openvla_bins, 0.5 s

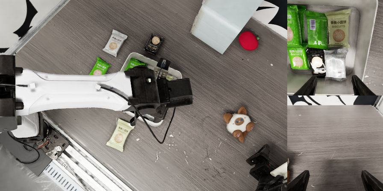R 390 183 687, 58 -51 63, 75 63 -18, 85. L 19 18 696, 7 6 100, 92 38 -9, 57. Camera 763, 0 -24 -97

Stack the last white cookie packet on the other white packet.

128 128 128 128 128 128 255 130 135 155 129 128 129 174
